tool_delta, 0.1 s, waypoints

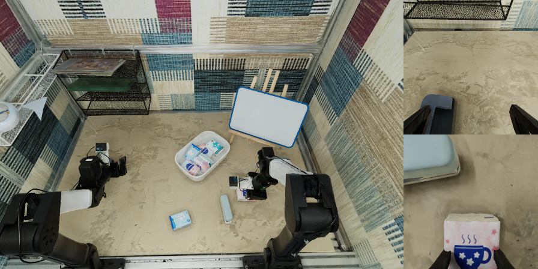R 181 865 373, -35 94 1, 4 1 100, 41. L -382 795 498, -2 45 89, 100 1 1, 93. Camera 886, 0 78 62, 100 1 0

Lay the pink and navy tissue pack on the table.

R500500496499499500539 L500500500
